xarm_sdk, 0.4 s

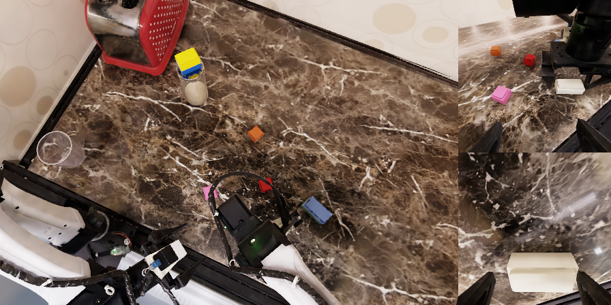R 124 -61 26, 0 1 -100, -56 -83 -1, 87. L 64 65 101, 79 -48 -38, -52 -85 -1, 77. Camera 130 -3 771, 23 11 -97, 41 -91 -1
right.set_servo_cartesian([124.5, -61.3, 26.1, -179.4, 0.2, -34.4])
right.set_gripper_position(784)
left.set_servo_cartesian([63.9, 64.6, 100.9, -179.0, -67.7, -32.5])
left.set_gripper_position(688)

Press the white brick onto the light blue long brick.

right.set_servo_cartesian([122.6, -67.9, 21.1, -180.4, 0.2, -33.9])
right.set_gripper_position(732)
left.set_gripper_position(690)
